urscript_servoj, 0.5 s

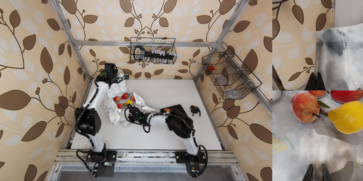R joints 57 123 70 8 13 11, 316 119 15, 56 47 -68, 65 -76 1, 13. L joints -9 103 100 -30 -6 89, 524 235 282, 83 -3 -56, -56 8 -83, 2. Camera -122 69 890, 62 0 -78, 1 -100 0
servoj([0.9970, 2.1422, 1.2271, 0.1354, 0.2191, 0.1950]) # right
rq_move(218) # right
servoj([-0.1596, 1.7979, 1.7369, -0.5306, -0.1011, 1.5592]) # left
rq_move(249) # left

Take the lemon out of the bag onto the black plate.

servoj([0.9758, 2.1332, 1.5213, -0.3487, 0.1921, -0.1747]) # right
rq_move(162) # right
servoj([-0.1600, 1.7927, 1.7330, -0.5189, -0.1014, 1.5619]) # left
rq_move(255) # left
